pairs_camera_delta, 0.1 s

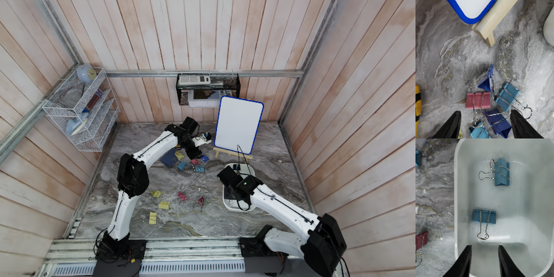R 122 246 817, 3 29 96, 100 4 -4, 36. L -56 76 957, 37 44 82, 39 73 -56, 57. Camera 895, 0 -63 -78

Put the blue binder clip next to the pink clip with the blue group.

R: position x=+0 y=+0 z=+0 rotation rx=-0.1 ry=+0.0 rz=+0.0 grip=+1 | L: position x=+15 y=-7 z=+20 rotation rx=-1.8 ry=-1.2 rz=-1.6 grip=-1
